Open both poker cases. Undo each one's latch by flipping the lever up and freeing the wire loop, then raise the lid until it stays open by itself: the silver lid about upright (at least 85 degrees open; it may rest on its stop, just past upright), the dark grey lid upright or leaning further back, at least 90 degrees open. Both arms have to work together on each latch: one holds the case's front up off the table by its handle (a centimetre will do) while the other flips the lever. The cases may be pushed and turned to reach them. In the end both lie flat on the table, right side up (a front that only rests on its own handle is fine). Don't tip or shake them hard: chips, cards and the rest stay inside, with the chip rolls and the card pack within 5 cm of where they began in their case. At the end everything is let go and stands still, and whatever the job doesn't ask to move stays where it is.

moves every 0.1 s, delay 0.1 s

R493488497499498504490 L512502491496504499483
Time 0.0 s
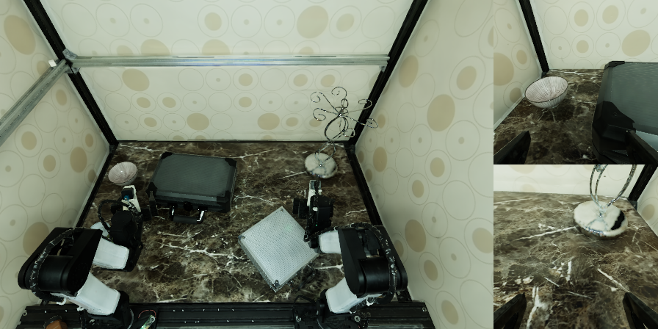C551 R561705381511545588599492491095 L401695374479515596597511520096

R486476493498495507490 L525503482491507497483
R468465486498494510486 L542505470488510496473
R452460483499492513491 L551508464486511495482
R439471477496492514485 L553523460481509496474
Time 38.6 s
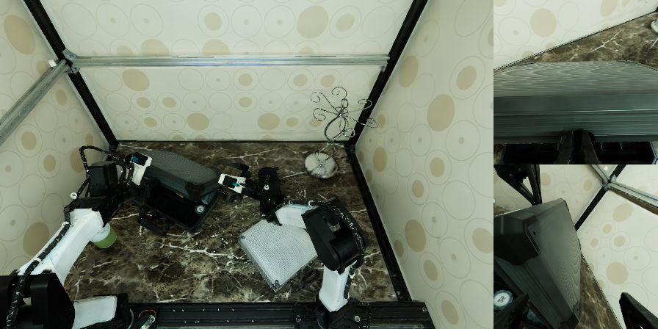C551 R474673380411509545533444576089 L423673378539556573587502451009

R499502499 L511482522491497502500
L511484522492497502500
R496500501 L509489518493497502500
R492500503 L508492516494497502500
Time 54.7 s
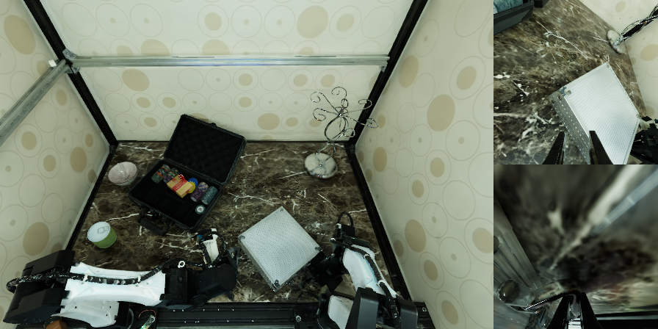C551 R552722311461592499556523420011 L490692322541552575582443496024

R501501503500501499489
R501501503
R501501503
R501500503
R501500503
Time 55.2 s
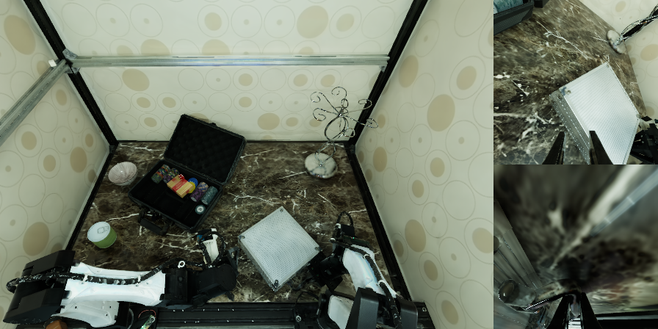C551 R552722311461592499556522420011 L490692322541552575582443496024

R501501503
R501501503
R502501503
R502501503
R502496503
R502491503
R502488508
R503485512
R503486519
R503487527502503500490
R503488535504504501490
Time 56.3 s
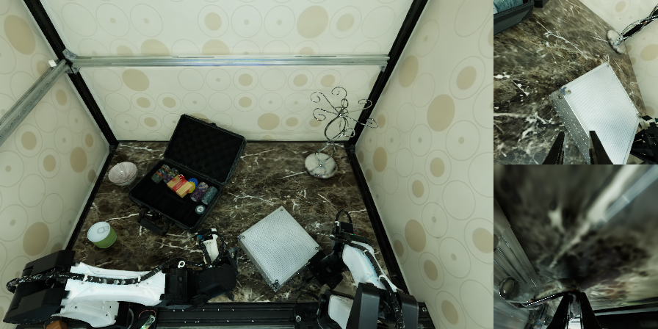C551 R553721311463593493558517420011 L490692322541552575582443496024

R503489542506505501490
R503490549508505502490
R504490554509506502490
R504491559510506501490
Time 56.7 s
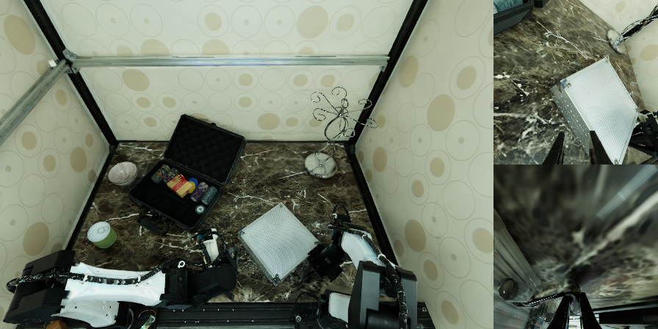C551 R554721316463592489558514420011 L490692322541552575582443496024

R504491561511506501490
R505492564511507501490
R506492564511507501490
R506493565511507501490
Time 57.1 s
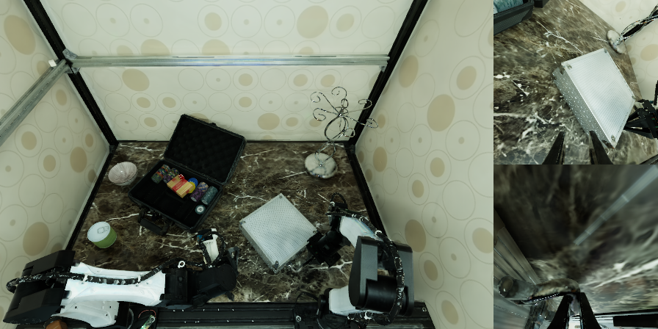C551 R554720327462592489557514419011 L490692322541552575582443496024

R506493565511507500490
R506494563511507500490
R507494562510507500490
R507494561510507500490
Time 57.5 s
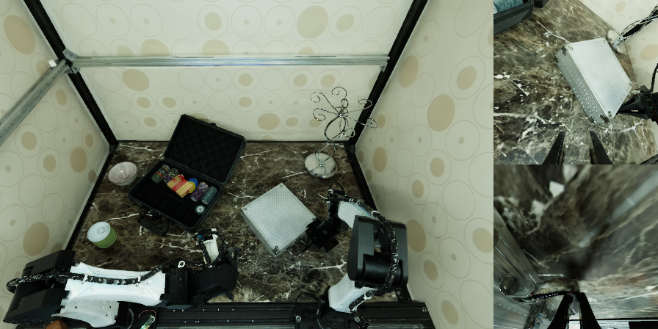C551 R555720339461592491555515418010 L490692322541552575582443496024

R508494559510507499490
R507494556509507499490
R507495553509506499490
R507495550508506499490
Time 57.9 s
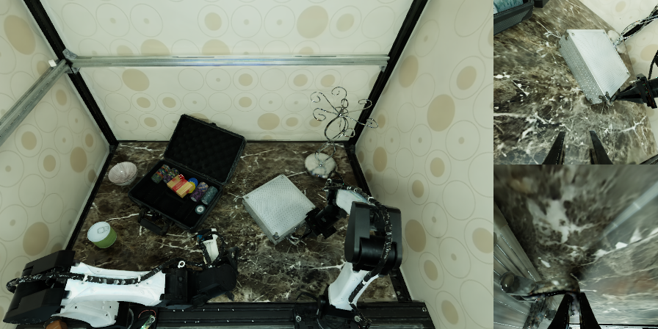C551 R556720351461592493553516417010 L490692322541552575582443496024

R507495547508506499490
R507495543507506499490
R507495539507505499490
R506499531507505499490
